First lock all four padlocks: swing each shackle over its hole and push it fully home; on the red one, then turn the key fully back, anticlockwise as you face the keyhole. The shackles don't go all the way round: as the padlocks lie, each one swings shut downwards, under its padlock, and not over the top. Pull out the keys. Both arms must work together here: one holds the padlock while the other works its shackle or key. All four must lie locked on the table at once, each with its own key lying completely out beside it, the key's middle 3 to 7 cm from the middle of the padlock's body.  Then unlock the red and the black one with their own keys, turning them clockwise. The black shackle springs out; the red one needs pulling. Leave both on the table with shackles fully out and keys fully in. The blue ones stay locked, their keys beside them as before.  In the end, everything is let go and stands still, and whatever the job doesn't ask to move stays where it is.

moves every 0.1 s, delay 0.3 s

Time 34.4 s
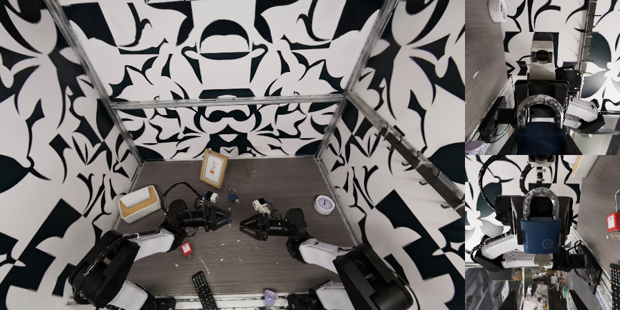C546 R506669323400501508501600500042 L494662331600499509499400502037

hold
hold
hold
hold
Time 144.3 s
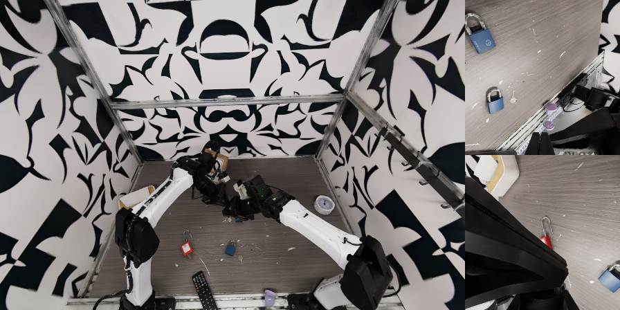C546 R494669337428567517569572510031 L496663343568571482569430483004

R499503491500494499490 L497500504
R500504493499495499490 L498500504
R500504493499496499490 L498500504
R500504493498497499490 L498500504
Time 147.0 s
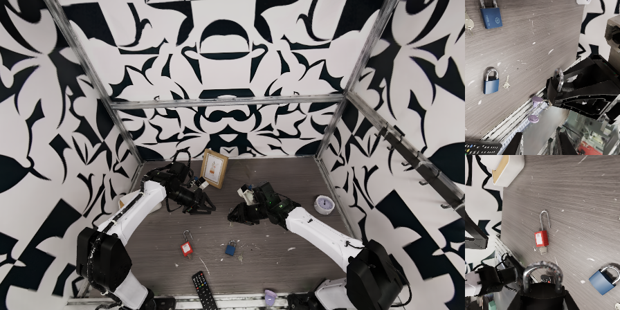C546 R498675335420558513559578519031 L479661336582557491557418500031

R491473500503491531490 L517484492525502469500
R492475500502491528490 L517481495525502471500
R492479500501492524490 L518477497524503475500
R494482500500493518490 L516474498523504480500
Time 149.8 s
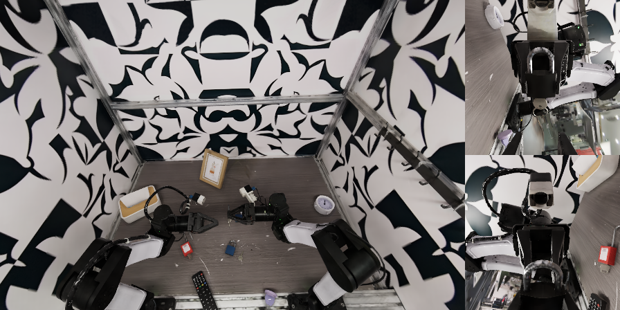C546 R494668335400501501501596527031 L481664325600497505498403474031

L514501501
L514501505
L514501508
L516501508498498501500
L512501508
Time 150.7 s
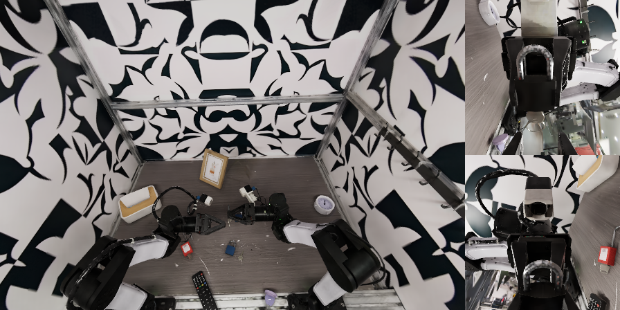C546 R494668335400501501501596527031 L488664323600496503497403474031

L509503507
L509503507
L508503506
L505503507
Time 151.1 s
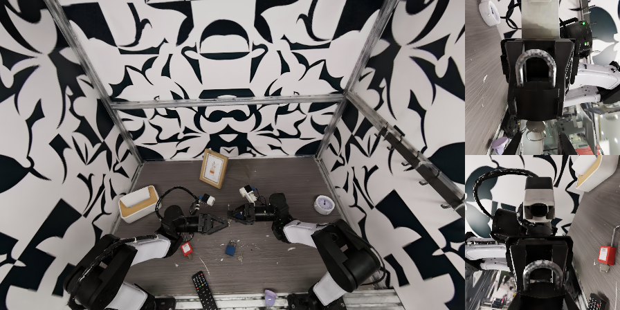C546 R494668335400501501501596527031 L491664324600497504498403475031

L503503507
L503503506
L503503506
L502503506
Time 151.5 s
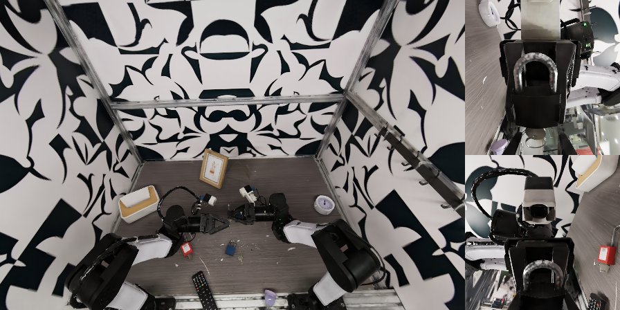C546 R494668335400501501501596527031 L492664324600497504498403475031

L502502504
L501501502
hold
hold
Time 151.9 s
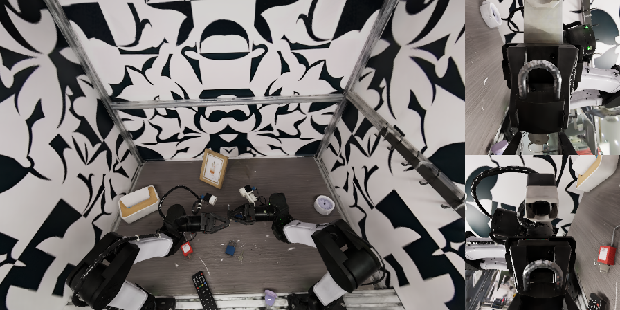C546 R494668335400501501501596527031 L493664325600497505499403476031

hold
hold
L500500500501500500494
L500500500501500500494
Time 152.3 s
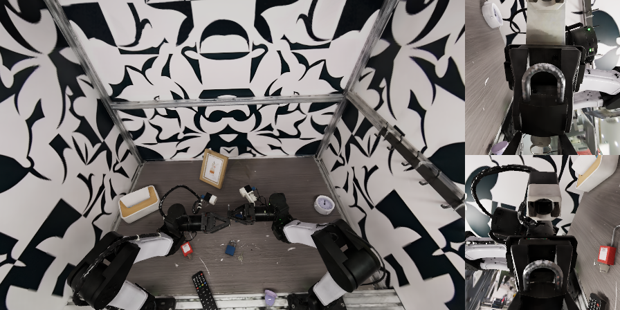C546 R494668335400501501501596527031 L493665325600498505499403476031

L500500500500500500487
L500500500500500500487
L500500500500500500488
L500500500500500500490
L500500500500500500491
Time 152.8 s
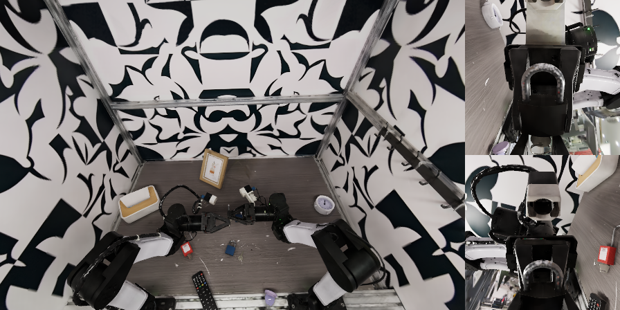C546 R494668335400501501501596527031 L493665325600498505499403476019

L500500500500500500494
L500500500500500500504
R500499501 L500500499
R500499502500501500490 L500501499500501500500
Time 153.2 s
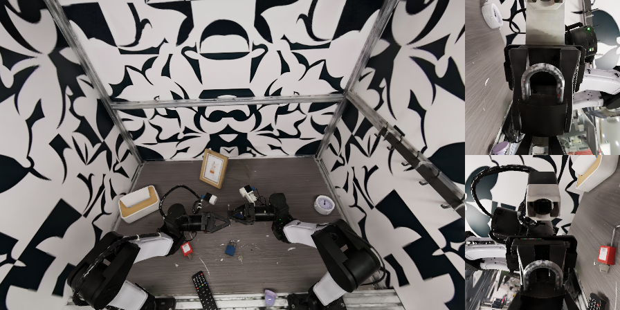C546 R494668335400501501501596527031 L493665325600498505499403476015

R500499502500502500490 L499501498500501501500
R500499503500503499490 L499501497500502502500
R500498504500503499490 L499501496500502502500
R500496504501503500490 L499500495500503502500
R499494505502504501490 L498498493500504501500
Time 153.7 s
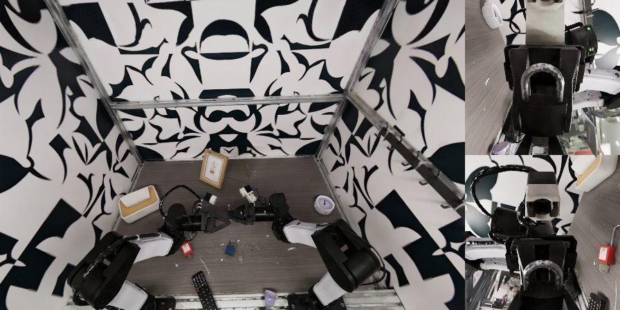C546 R494669335400502501502597526031 L493665326600498505500403475015

R499491506503505502490 L497497491500505501500
R499491507503505503490 L496497488500506500500
R499490508503506503490 L496498486500507500500
R500490509503506504490 L495498485501508500500
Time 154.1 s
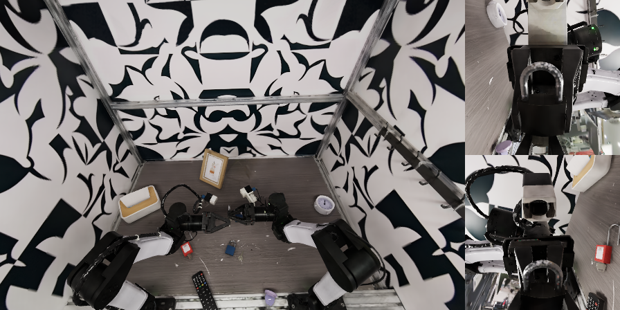C546 R494670336400503503504597524031 L493666326600501505502403476015

R500490509503506504490 L494498485501508501500
R500490509503506504490 L493499485500508501500
R500491508502506503490 L493499485500508501500
R500494506502504503490 L495497488501506500500
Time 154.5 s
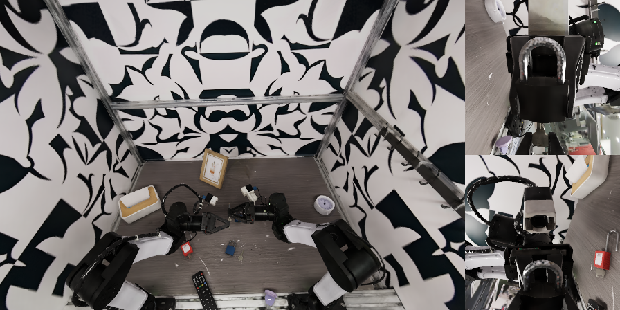C546 R495669338400502508504597525031 L493667324600501500501403476015

R499495503501503502490 L495496492501504500500
R499495502 L496495494501503499500
R499496500 L496494496
R499496500 L496494496
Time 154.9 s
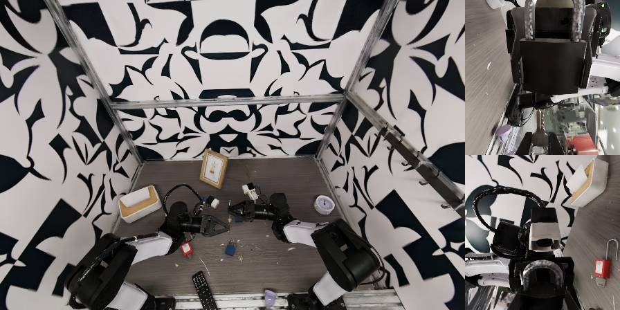C546 R495668340401501512504597526031 L492668321600503495501403477015

R499496499 L496494497
R500497499 L497494497
L497496498
L498498498
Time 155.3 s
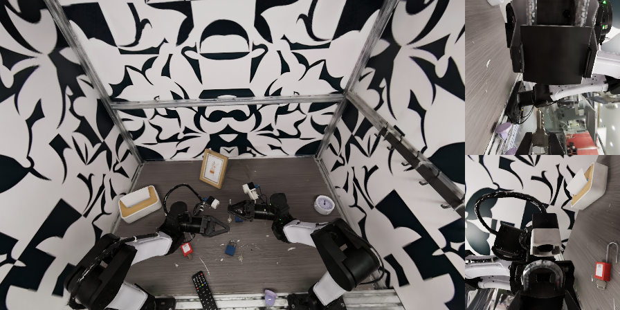C546 R495668341401500513503596526031 L492667321600503494501403477015

hold
hold
hold
hold
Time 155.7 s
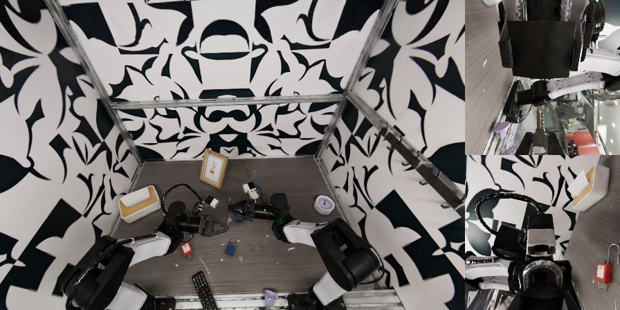C546 R495667341401499514503596527031 L491666320600501493500403476015

hold
R512500501499500493490 L492502497499498508500
R524501503497501485490 L483503494498496516500
R534501503496501479490 L483509493498495522500
R536501503496500476490 L487519493497495526500
R535511498493498474490 L498537494493494531500
R536523492489497472490 L506546494490494533500
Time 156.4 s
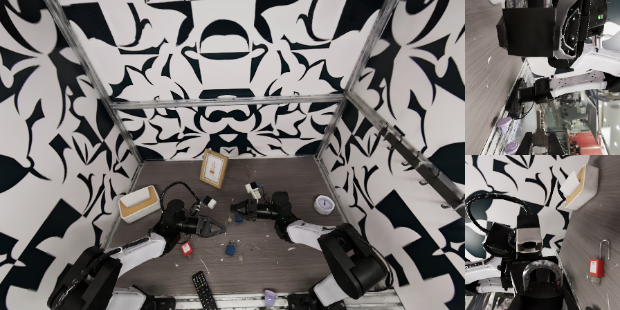C546 R501666342402508518513596525031 L488662319600509496507404473015

R538529486486497471490 L513542495492494533500
R540527483487498471490 L515537499495494532500
R540524481489498472490 L514537503496493532500
R540525479489498472490 L513536504496492532500
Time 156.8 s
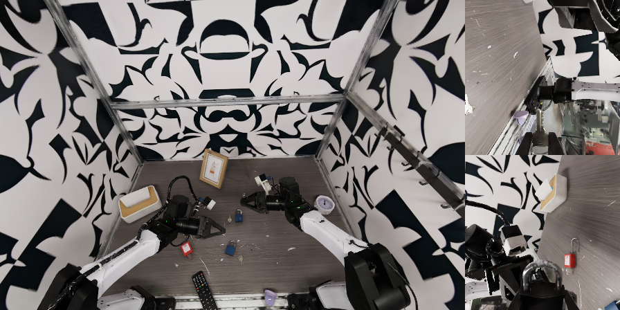C546 R510665346406528521533591524031 L490667318595531499530407477015

R540525480488498473490 L512534505497492532500
R540524481488498473490 L512533505497491532500
R540523483487499473490 L511532504496491532500
R540522482488499474490 L510532503496491532500
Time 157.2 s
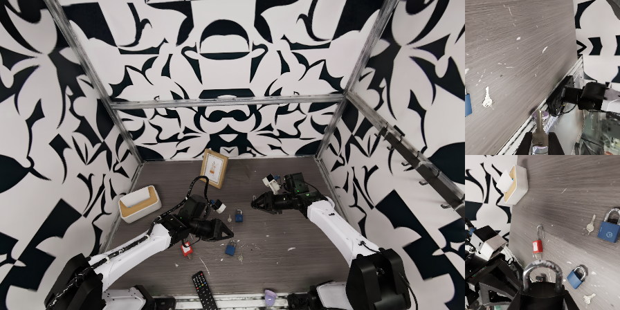C546 R522670345418554520557580518031 L498675317583555501555418481015

R540520483488499474490 L509532503496490532500
R541519483488500474490 L508532502496490532500
R541517484488500474490 L506531501497490532500
R542516484488500474490 L505531500497491533500
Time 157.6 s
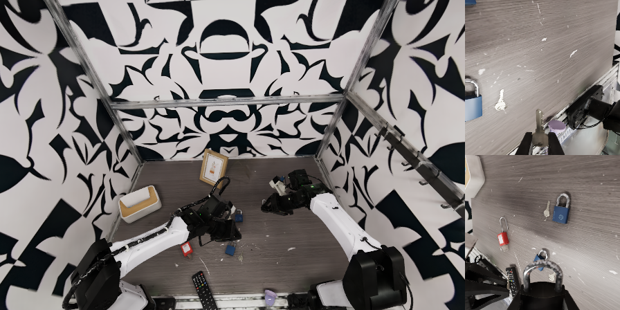C546 R534675344435574518576563512031 L507682318566575504575435485015

R542516484488501474490 L502532500496491533500
R542516484488501474490 L500533499496491534500
R542515484488501474490 L494536499496491535500
R543514484488502474490 L489536498496492535500
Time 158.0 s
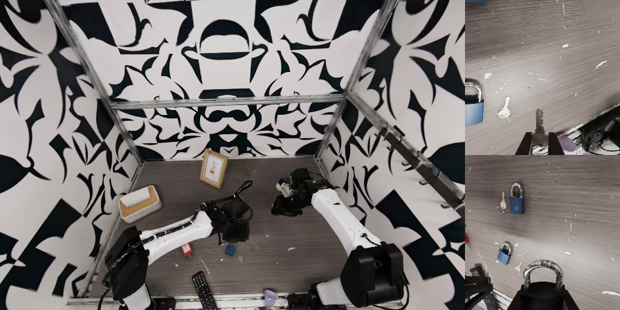C546 R547680343460590515592539507031 L516689320542591506591458492015

R541512485488502475490 L484542502497493530500
R538511485488502477490 L479545505497495525500
R532508485489501481490 L478542505497496520500
R522504486491501488490 L482534509498497515500
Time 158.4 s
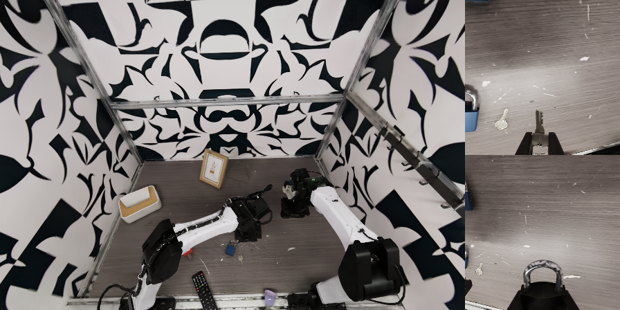C546 R557684341481598511598519504031 L521698322522597505598478498015

R514500487492500493490 L486525514499498511500
R508499486492500496490 L487519517500498509500
R505499486492500498490 L488518515500499508500
R504499486492500499490 L488518511499501508500
